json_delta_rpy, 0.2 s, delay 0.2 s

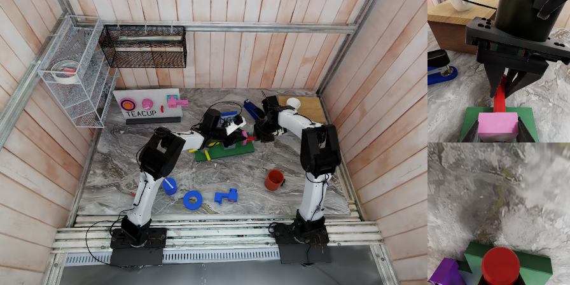R 421 -181 44, 19 27 -95, -95 -18 -24, 17. L 410 -111 82, 16 -92 -36, -98 -18 0, 34. Camera -180 50 950, 54 -3 -84, -3 -100 2

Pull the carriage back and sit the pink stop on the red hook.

{"right": {"position": {"x": 0.5, "y": -5.0, "z": 0.0}, "grip": 0.00}, "left": {"grip": 0.00}}
